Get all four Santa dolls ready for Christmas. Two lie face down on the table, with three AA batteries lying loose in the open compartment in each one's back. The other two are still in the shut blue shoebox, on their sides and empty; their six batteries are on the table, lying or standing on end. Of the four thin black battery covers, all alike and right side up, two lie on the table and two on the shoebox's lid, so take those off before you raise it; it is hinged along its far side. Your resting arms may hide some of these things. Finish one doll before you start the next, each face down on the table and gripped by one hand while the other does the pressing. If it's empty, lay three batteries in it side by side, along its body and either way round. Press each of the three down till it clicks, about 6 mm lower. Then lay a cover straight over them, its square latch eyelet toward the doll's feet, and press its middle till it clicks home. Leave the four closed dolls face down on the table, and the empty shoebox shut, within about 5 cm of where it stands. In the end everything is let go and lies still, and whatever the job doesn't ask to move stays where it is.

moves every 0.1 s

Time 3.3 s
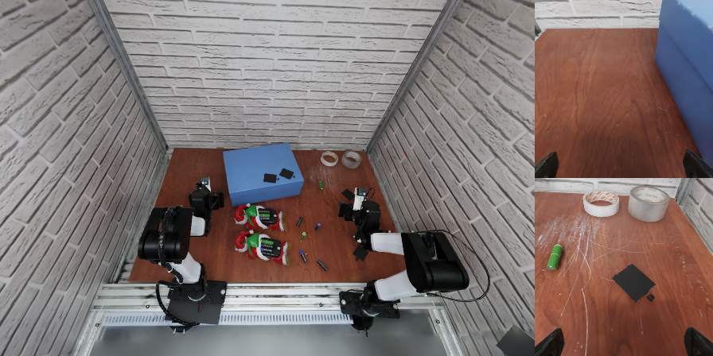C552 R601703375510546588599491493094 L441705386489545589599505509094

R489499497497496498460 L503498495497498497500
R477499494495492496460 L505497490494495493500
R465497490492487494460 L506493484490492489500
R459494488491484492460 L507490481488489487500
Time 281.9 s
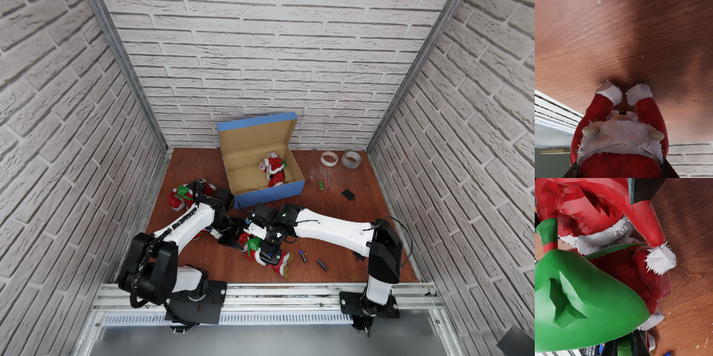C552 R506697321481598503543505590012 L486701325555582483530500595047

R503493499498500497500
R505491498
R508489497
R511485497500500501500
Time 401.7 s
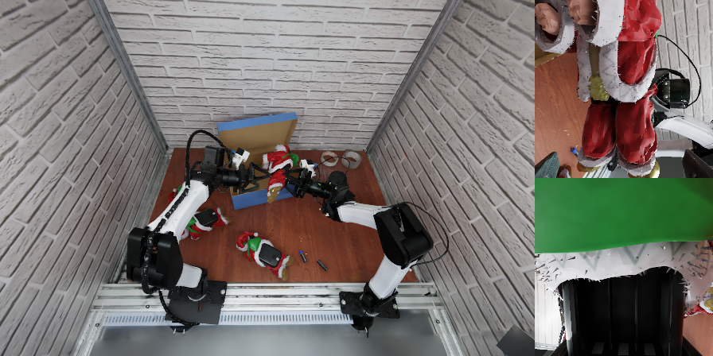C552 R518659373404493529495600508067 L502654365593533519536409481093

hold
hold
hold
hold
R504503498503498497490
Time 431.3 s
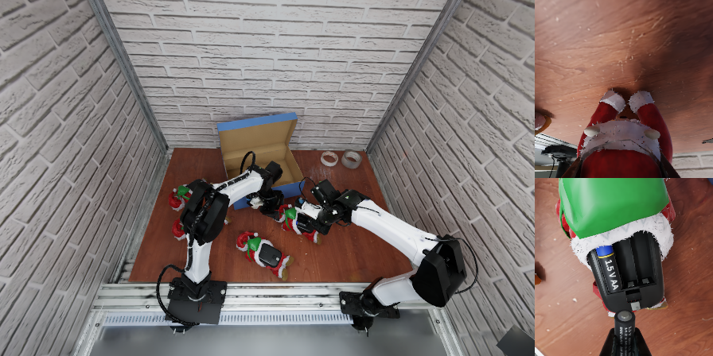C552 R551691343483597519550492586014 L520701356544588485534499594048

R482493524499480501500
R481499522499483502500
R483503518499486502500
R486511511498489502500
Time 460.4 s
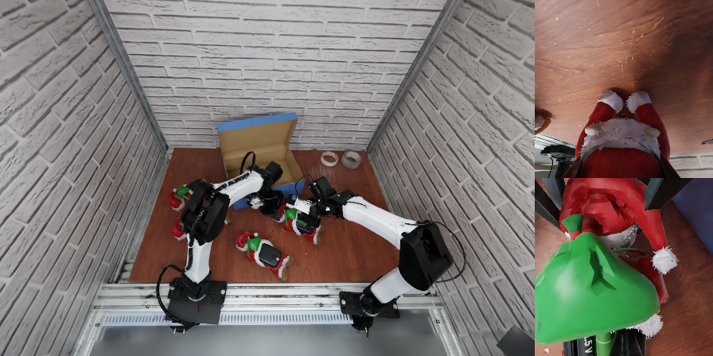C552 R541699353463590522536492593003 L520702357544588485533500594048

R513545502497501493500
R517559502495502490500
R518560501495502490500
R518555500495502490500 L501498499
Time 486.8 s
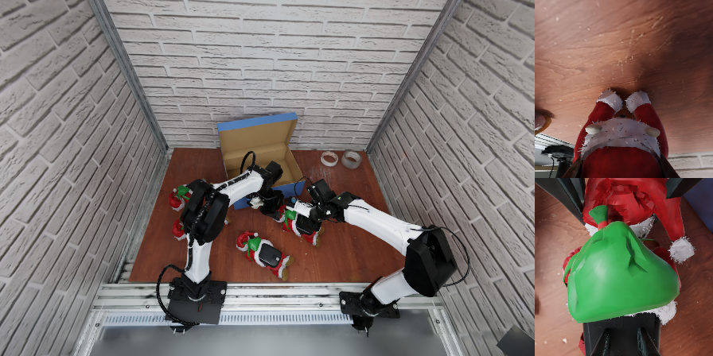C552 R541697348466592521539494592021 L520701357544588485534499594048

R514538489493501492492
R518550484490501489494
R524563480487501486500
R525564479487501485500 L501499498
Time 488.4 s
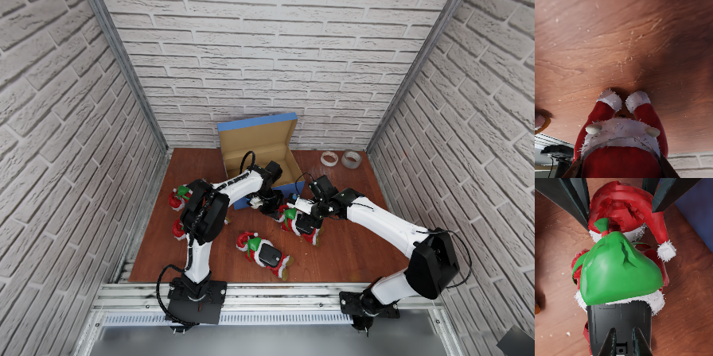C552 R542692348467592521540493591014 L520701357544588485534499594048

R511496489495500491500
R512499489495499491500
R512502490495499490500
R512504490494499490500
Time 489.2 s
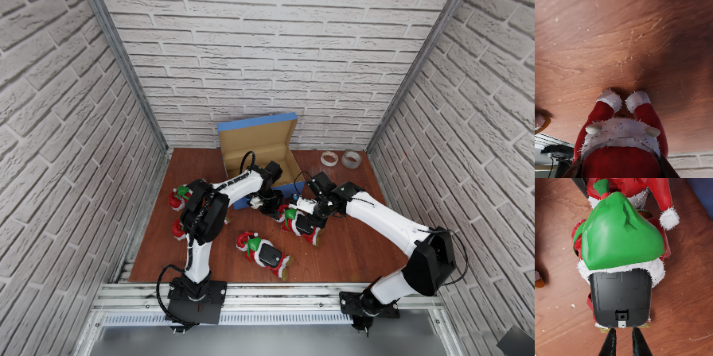C552 R547689346479596516540494591014 L520701357545588485534499594048

R502504496498499498500
R501503497
R500503497
R500503498
R499502499
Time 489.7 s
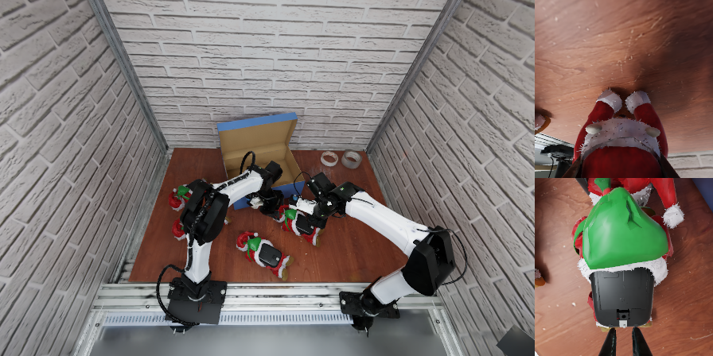C552 R547690345480597515540494591014 L520701357545588485534499594047

hold
hold
hold
hold
R513495502501500502540 L499500500500500501535
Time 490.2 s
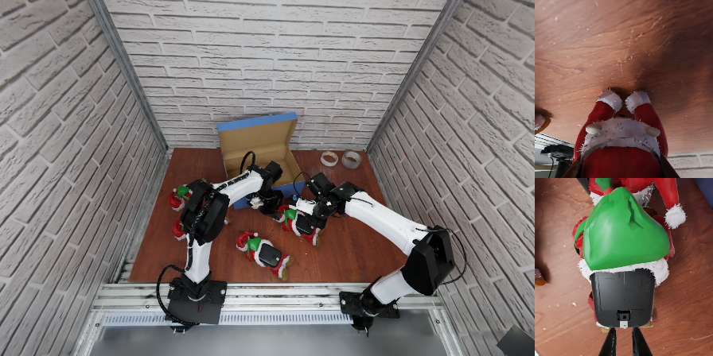C552 R547690345480597515539494592023 L520701357545588485534499594054

R527490504502501504540 L499500500500500501535
R538485503502502507540 L494492503500499501521
R545482501502503509539 L487484507
R540483496502500509530 L485477509
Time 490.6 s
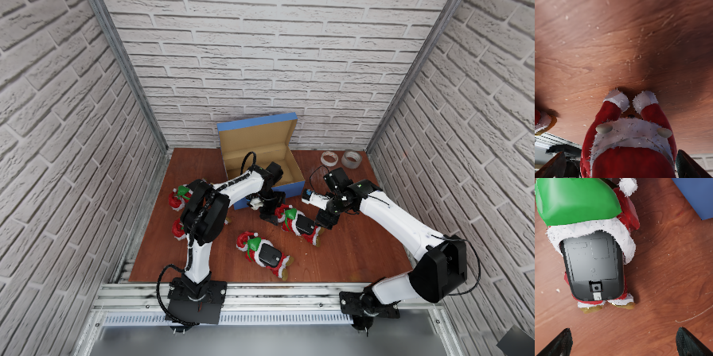C552 R559685349477595520545492589086 L519701355543589483535501594082

R536486494501499510511 L481466516505496500500
R535487493500498510500 L478459520508494500500
R535487493500498511500 L475457520510493501500
R533487493500498511500 L473459525512492502495
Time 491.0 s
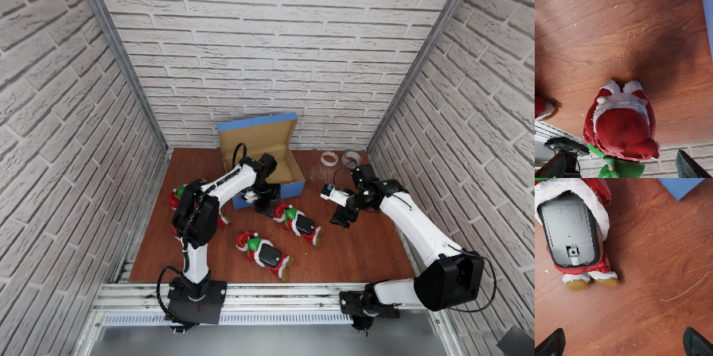C552 R573681350471593522548495587092 L514690359545589490531495595081

R530486493501497511500 L472462528514490503495
R526484494502497511500 L472465529515489504492
R522482495503496510500 L471465531517488504492
R518481496503496510500 L471464534518487504492
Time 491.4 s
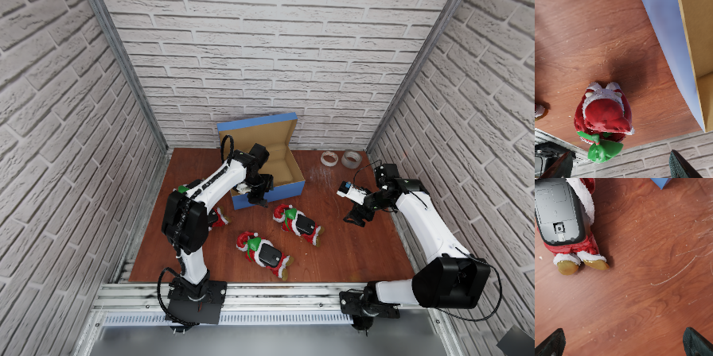C552 R584678351465591524550497586092 L507681365543590505524483596070

R513484496503496509500 L472466534517487504492
R509488495501497508500 L472465536518486504493
R506492495500498508500 L471464537518486504500
R505494496500498507500 L473464535518486503500
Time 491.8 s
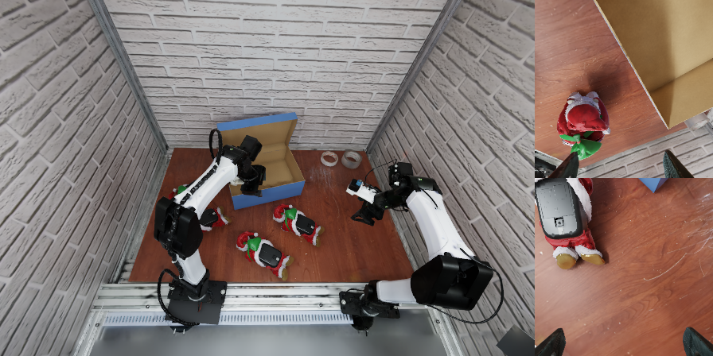C552 R589674350461589525549497587092 L499673371538590521516471594063

R502496497500499506500 L472461538519486502500
R498497497500499505500 L471460538520485502500
R495497497500499505500 L473461538520486502500
R496497498500499505500 L472459539521485502500
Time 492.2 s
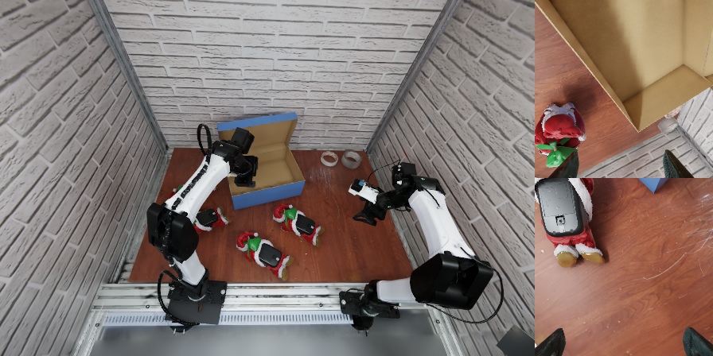C552 R590674350460588525548497588092 L492665378533587536508459591063

R496497498500500504500 L472456540522485502500
R497498498500500504500 L472457539522485502500
R497498498499500504500 L471454540523485502500
R498499498 L469453540523485502500
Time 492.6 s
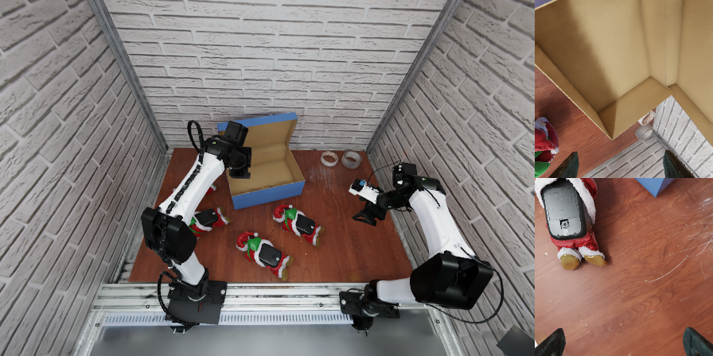C552 R590673350457587525548499588092 L486657386526582552501446584063

R499499499 L470453539523485501500
L469451539523485501500
L469450539524485501500
L470449538524485501500
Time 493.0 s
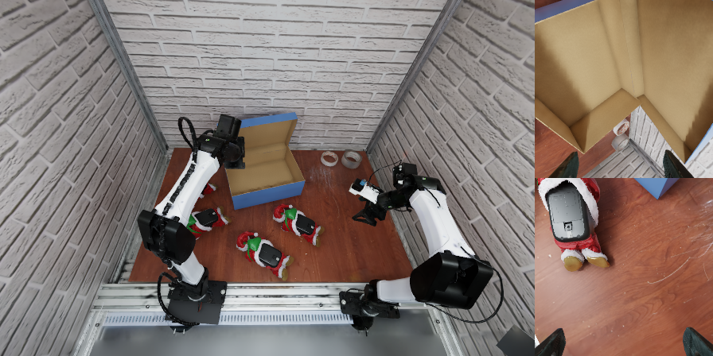C552 R589673350456586524548500588092 L479649394518574565494435575063

L468450540524485502500
L468451540524486502500
L469452539523486502500
L476463532519489501500
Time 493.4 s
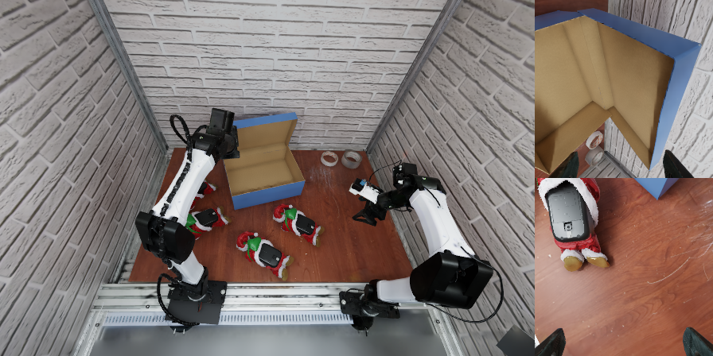C552 R589673350456586524548500588092 L472640401510563577488424564063

L480471531516491501500
L482478531513493501500
L482482532512493502500
L483484532511493502500
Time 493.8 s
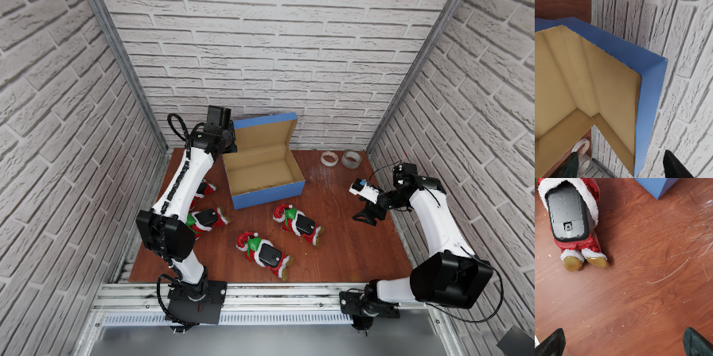C552 R589673350456586524548500588092 L469638406506558581486420558063

L485484528511494502500
L487482524510495501500
L487483522510495501500
L488486522509496501500
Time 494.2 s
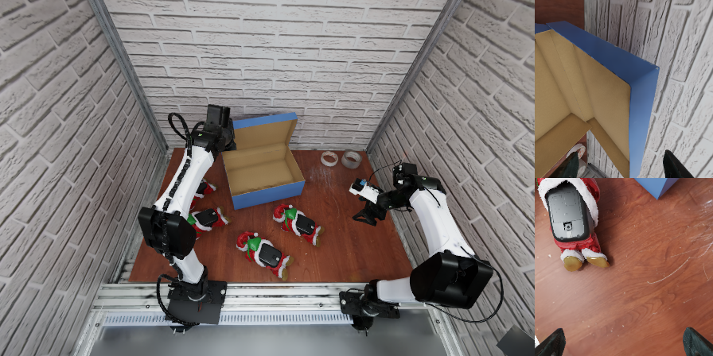C552 R589673350456586524548500588092 L468638409505556583486418556063

L488489523508496501500
L488491524507496501500
L489491522507496500500
L491488519507497500500
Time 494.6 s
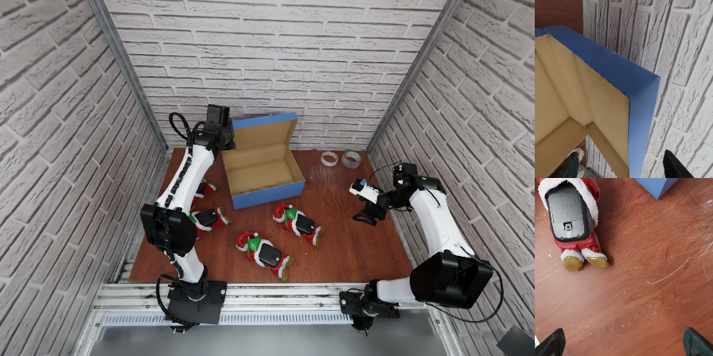C552 R589673350456586524548500588092 L466639411504556583486418556063

L492485516508497500500
L493485515508497500500
L493485515507497500500
L492486514507497500500
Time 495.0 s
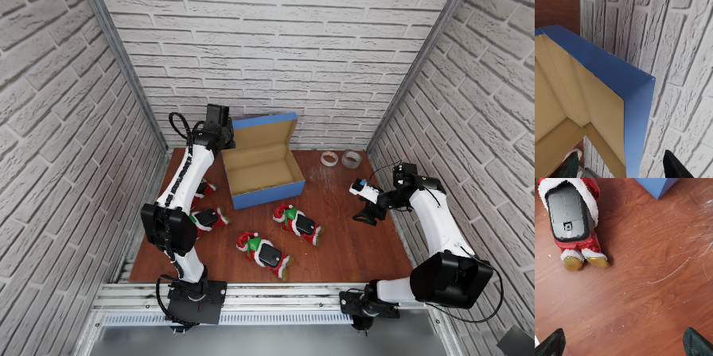C552 R589673350456586524548500588092 L466638412504554584486417554063

L493487513506497500500
L494491508505498500500
L497495505503498500500
L498498502
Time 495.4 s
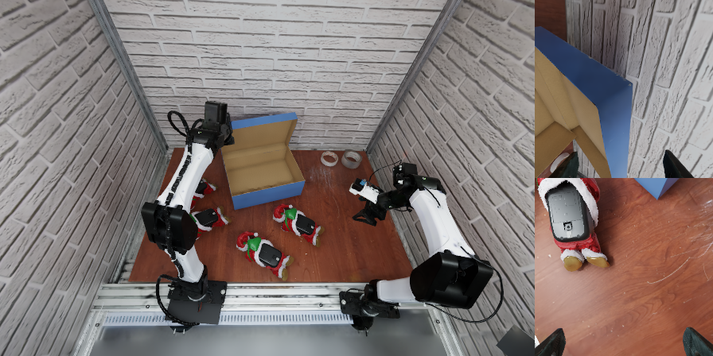C552 R589673350456586524548500588092 L465635415502550587484415550063

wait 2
L500502499
L501502499
L501502499
L501502499
L501502499
L501502499
L501502499
L501502499
L499509509
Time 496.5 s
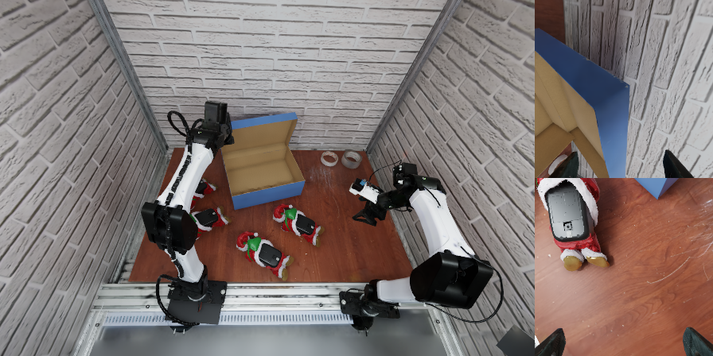C552 R589673350456586524548500588092 L464635415501550587484414549063

L497515518
L496521528
L495520533
L497512530502502499500
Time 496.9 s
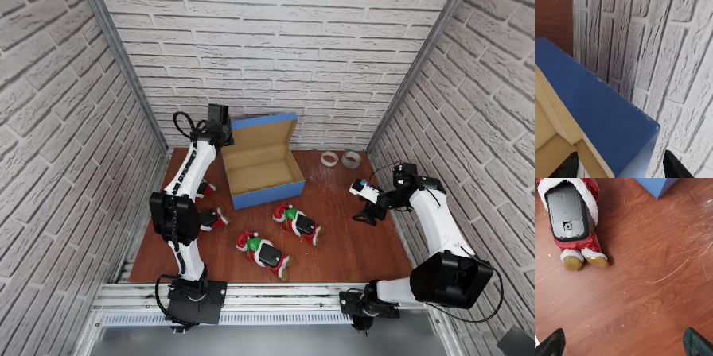C552 R589673350456586524548500588092 L462645423499554584484417553063

L499504527504503499500
L504499514505504499500
L508500503505504500500
L510501491504504500500
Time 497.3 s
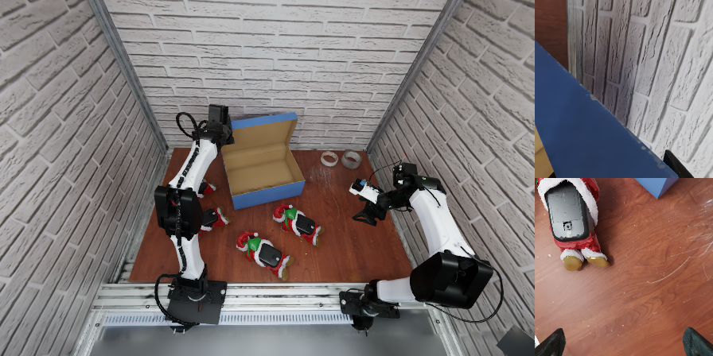C552 R589673350456586524548500588092 L462649428499553585483416552063

L510503482503503500500
L512496468504503500500
L515491460505502499500
L512489467505502499500
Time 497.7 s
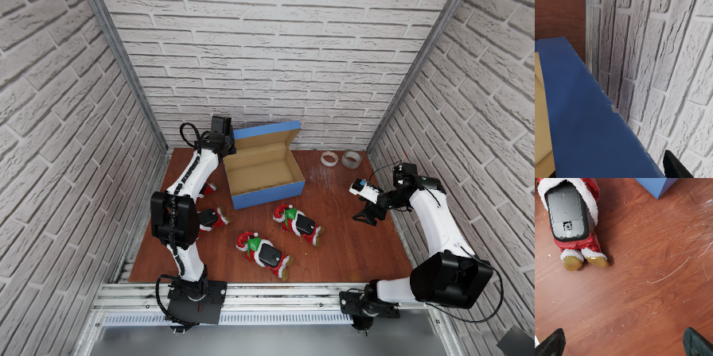C552 R589673350456586524548500588092 L465654418501555584486417554063

L511491469505501499500
L509497468505499499500
L507500471504499499500
L509502469504499498500
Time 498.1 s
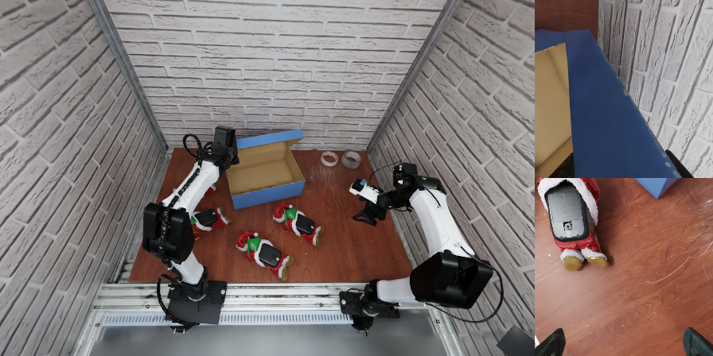C552 R589673350456586524548500588092 L469657409502554584487417554063

L508503470505499498500
L506502474505499498500
L507504472505499498500
L507506472505498498500
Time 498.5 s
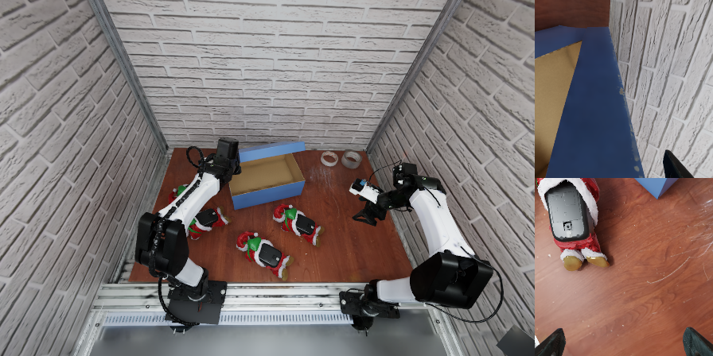C552 R589673350456586524548500588092 L471662400502554584487417554063

L506505475504499498500
L506508475504499498500
L505510475505498498500
L505509478505498498500
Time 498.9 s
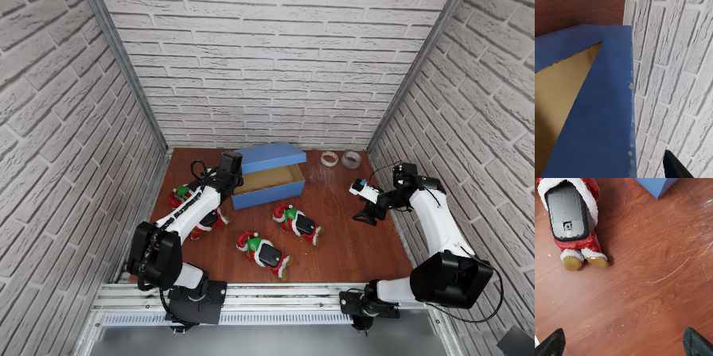C552 R589673350456586524548500588092 L474669392502555584487417554063

L505511480504498498500
L504512483505498497500
L504516482505498497500
L504518482505499498500
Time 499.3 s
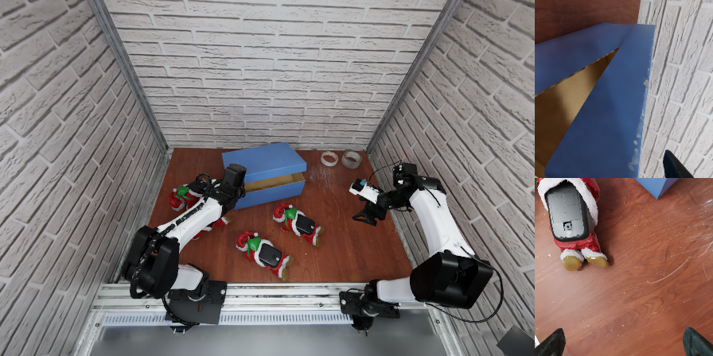C552 R589673350456586524548500588092 L475678385502555584487417555063

L503513487505499497500
L502510489505498497500
L501501487506498497500
L501494482506499497500
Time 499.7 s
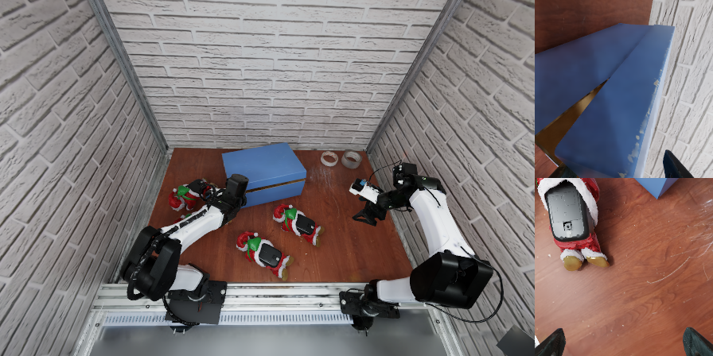C552 R589673350456586524548500588092 L476684381502555584487417554063

L499489478505499497500
L498488477504498497500
L497482473502498499500
L495481467
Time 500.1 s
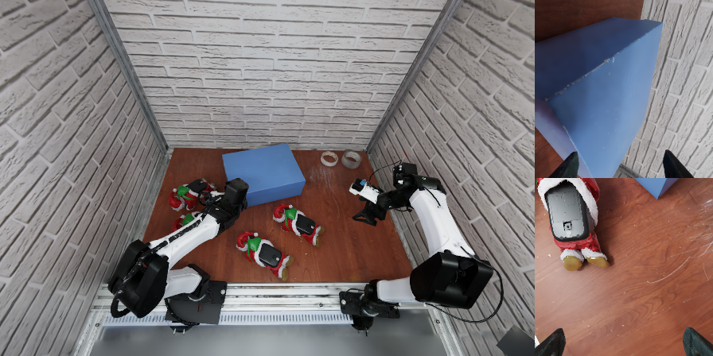C552 R589673350456586524548500588092 L478678374504550587485415550063

L493474469498498501531
L492468474498498501531
L493470483498498501517
L494477486498498502500
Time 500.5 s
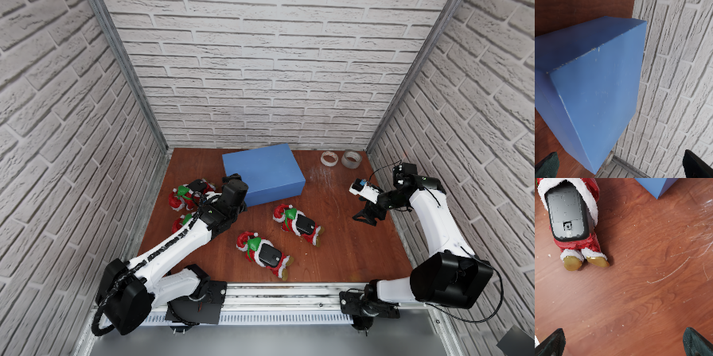C552 R589673350456586524548500588092 L477668368504549587484414549093

L494491489497498502500
L495498491497499502500
L495499494
L496497495
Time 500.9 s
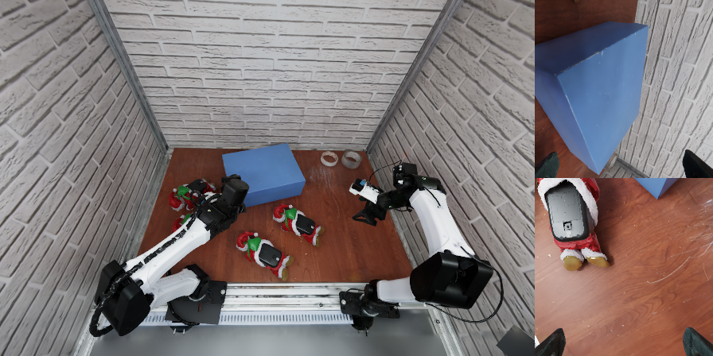C552 R589673350456586524548500588092 L477668367502552586485415551093

L497495496
L498494497
L498494498
L499496499
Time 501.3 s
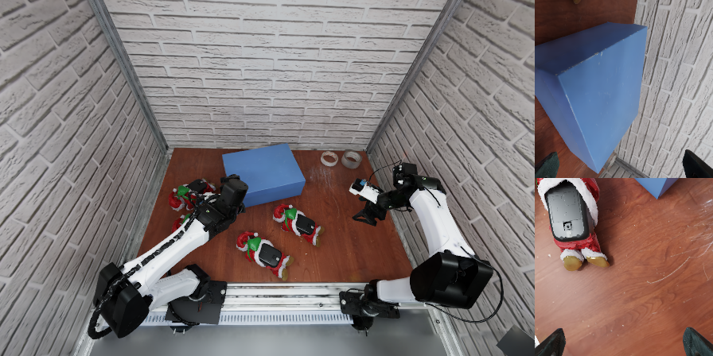C552 R589673350456586524548500588092 L476667366502551586485415551093

hold
hold
hold
hold
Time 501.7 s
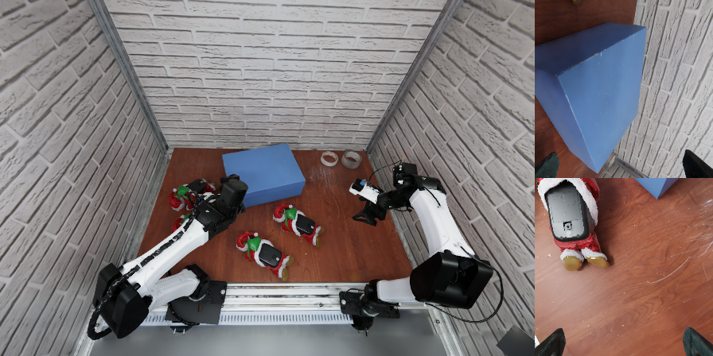C552 R589673350456586524548500588092 L476666366502551586485415551093

hold
hold
hold
hold
